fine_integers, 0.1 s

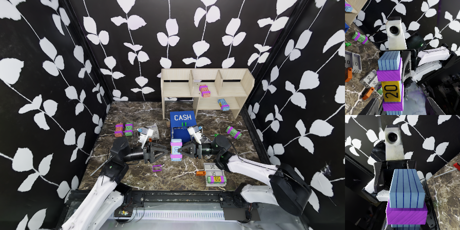R 165 18 268, -8 99 9, 62 12 -77, 26. L 151 92 293, 18 -98 -4, -67 -15 73, 56. Camera -134 55 883, 64 0 -77, 1 -100 1
16473,1789,26828,-13915,-5621,-4828,2571,15051,9194,29270,15934,-4719,7182,5613

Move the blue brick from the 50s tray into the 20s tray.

16415,1496,28176,-13357,-5664,-5453,962,15052,9194,29257,15936,-4718,7179,5654
